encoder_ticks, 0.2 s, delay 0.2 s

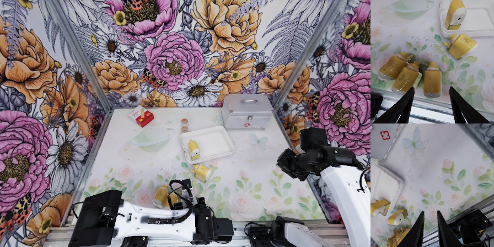R joints -11 62 61 -69 -4 35, 220 -335 192, 35 0 -94, -66 -71 -25, 25. L joints -89 97 66 -67 -39 -103, 110 44 118, 64 12 -76, 19 -98 1, 65. Camera -62 58 798, 65 -1 -76, -1 -100 0
1928,2757,2745,1261,2006,2444,25,1036,3148,2800,1283,1602,877,65

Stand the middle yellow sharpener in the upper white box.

1928,2757,2745,1261,2006,2444,25,1042,3173,2726,1400,1603,907,66
